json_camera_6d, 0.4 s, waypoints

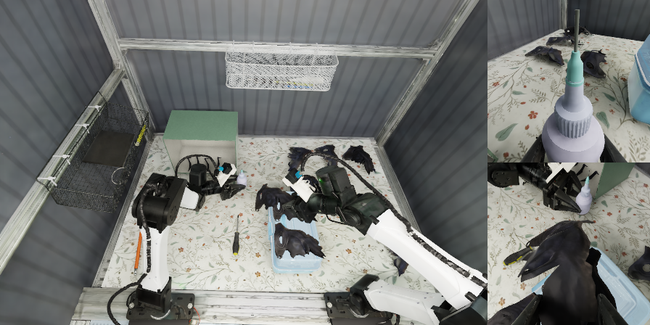R 148 122 745, -57 9 82, 63 -59 50, 46. L -15 81 963, 91 -13 38, 36 70 -62, 43. Camera 877, 1 -62 -78
{"right": {"position": [0.148, 0.122, 0.745], "rotation": [-0.528, -0.801, -0.284, 0.630, -0.593, 0.501], "gripper": 0.046}, "left": {"position": [-0.015, 0.081, 0.963], "rotation": [0.191, -0.703, -0.686, 0.358, 0.700, -0.618], "gripper": 0.043}}

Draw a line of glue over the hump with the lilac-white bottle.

{"right": {"position": [0.092, 0.109, 0.748], "rotation": [-0.465, -0.836, -0.291, 0.832, -0.525, 0.178], "gripper": 0.035}, "left": {"position": [-0.014, 0.081, 0.964], "rotation": [0.190, -0.701, -0.688, 0.352, 0.703, -0.618], "gripper": 0.038}}
